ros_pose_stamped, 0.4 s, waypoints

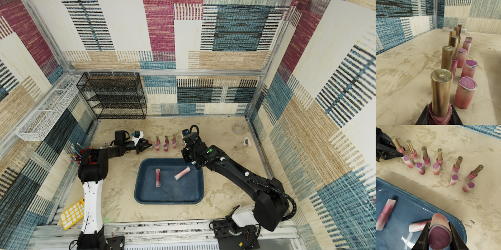R 333 -124 190, 63 20 -75, 31 -95 0, 24. L 518 96 35, 17 -96 -21, -98 -18 2, 24. Camera -116 -48 911, 65 -10 -75, -14 -99 2
right_pose: {position: {x: 0.3329, y: -0.1237, z: 0.1895}, orientation: {x: -0.924, y: -0.145, z: -0.349, w: 0.056}}
right_gripper: {position: 0.0239}
left_pose: {position: {x: 0.5181, y: 0.0959, z: 0.0353}, orientation: {x: 0.601, y: -0.492, z: 0.478, w: 0.410}}
left_gripper: {position: 0.0240}

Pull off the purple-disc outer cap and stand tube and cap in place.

right_pose: {position: {x: 0.3440, y: -0.1383, z: 0.1764}, orientation: {x: -0.950, y: -0.069, z: -0.304, w: 0.021}}
right_gripper: {position: 0.0000}
left_pose: {position: {x: 0.5139, y: 0.0870, z: 0.0280}, orientation: {x: 0.587, y: -0.499, z: 0.477, w: 0.423}}
left_gripper: {position: 0.0628}
